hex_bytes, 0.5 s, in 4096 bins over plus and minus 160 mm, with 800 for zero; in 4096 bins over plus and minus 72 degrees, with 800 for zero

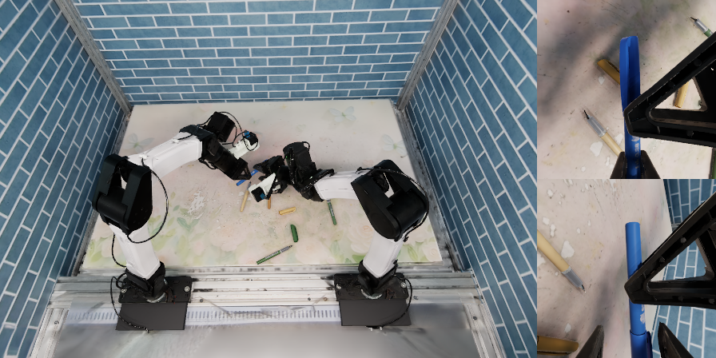R -45 790 522, -76 49 43, -32 -86 40, 41. L -87 787 508, 53 84 4, 60 -35 -72, 10. Camera 898, -2 85 53, 100 2 0

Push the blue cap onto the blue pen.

8307E06917FA8077FC8A97D97F480682980A7D5FFF
